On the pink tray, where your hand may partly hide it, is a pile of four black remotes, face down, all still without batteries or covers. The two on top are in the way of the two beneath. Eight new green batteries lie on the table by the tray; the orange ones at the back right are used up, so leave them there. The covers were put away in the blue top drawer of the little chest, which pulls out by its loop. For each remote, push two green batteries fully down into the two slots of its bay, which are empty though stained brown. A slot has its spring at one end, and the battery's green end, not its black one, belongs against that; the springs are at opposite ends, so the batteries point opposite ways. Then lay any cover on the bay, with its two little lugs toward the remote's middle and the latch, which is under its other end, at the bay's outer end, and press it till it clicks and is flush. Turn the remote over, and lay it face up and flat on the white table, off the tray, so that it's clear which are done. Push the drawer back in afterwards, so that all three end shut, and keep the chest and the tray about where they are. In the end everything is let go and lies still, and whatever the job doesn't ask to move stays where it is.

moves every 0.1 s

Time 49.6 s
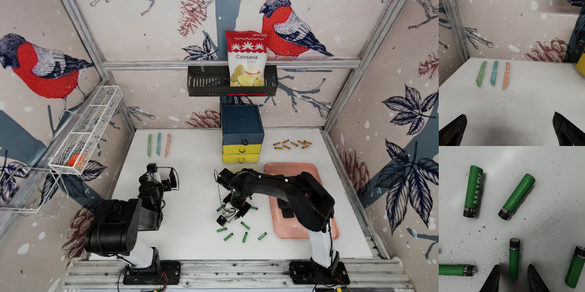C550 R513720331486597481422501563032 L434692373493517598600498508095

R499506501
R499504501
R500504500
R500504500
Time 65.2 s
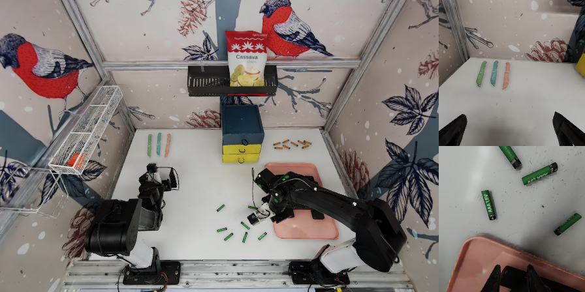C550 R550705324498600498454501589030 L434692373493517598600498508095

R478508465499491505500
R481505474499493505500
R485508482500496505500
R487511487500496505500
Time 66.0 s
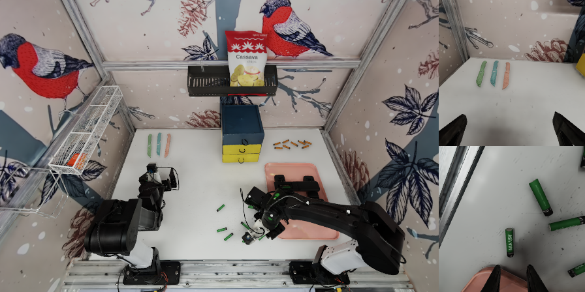C550 R543711313496600497443501582030 L434692373493517598600498508095

R491509492499497504500
R492509491499497504500
R493509491499497503500
R493509490498497503500
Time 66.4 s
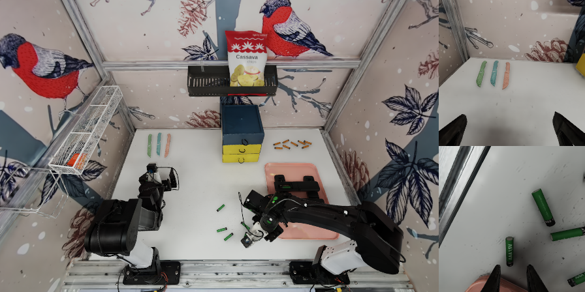C550 R542713312495600497440499580030 L434692373493517598600498508095

R494507492498498503500
R496505494498499503500
R497504494499499503500
R498503494
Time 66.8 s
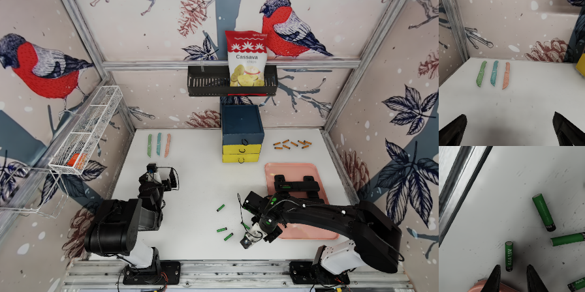C550 R541714312495600497440499580030 L434692373493517598600498508095

R498503494
R498502495
R498501496
R497499497
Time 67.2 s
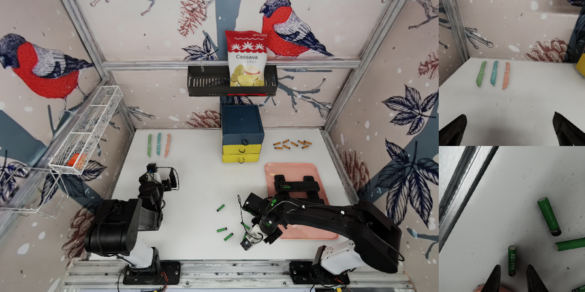C550 R541715310494600496439500580030 L434692373493517598600498508095

R498498499
R498498500
hold
hold
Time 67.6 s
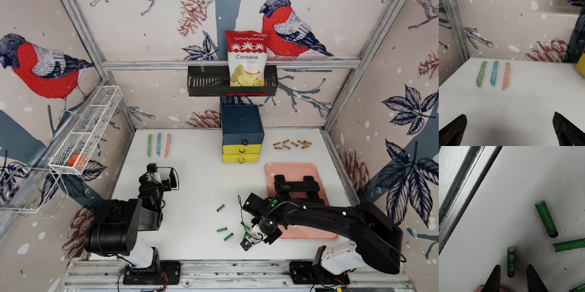C550 R540715310492600496439499579030 L434692373493517598600498508095

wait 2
R501503499499501499500
R501506499
R501509498
R501511498
R500512498
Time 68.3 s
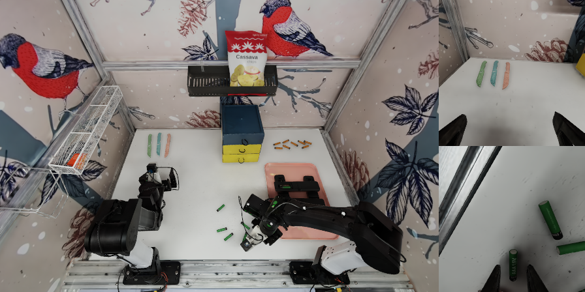C550 R541716310492600496440499580030 L434692373493517598600498508095

R499512499
R499511499
R499511500
R499512500
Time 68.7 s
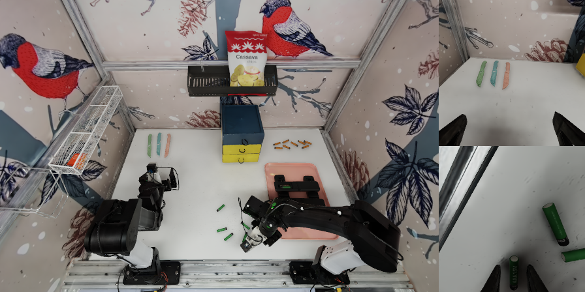C550 R541719310492600496440499580030 L434692373493517598600498508095

R499510500
R500507499
R499504500
R500503499
